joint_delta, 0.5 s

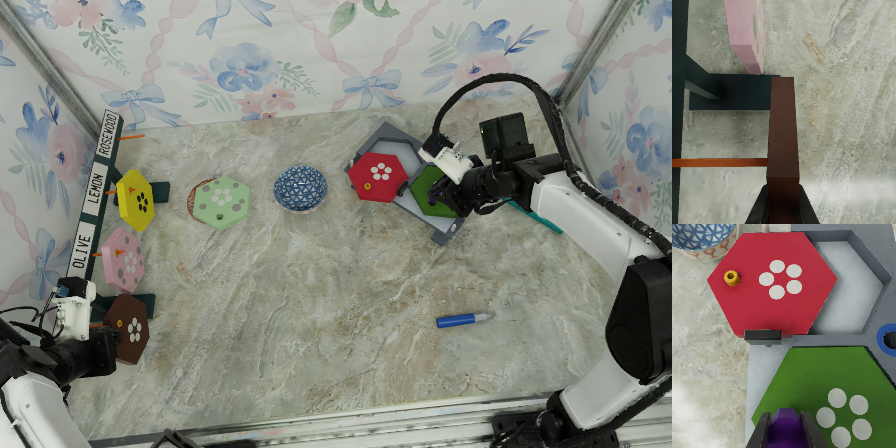R joints 10 102 77 -32 -23 -30, 431 -168 136, 42 46 -78, 72 -69 -2, 19. L joints 49 64 48 -56 26 44, 207 423 137, 51 -10 -86, -2 -100 10, 15. Camera 3 52 853, 47 -2 -88, -9 -100 -2

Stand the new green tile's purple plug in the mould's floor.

R500500500500500500481 L516515504505505521485
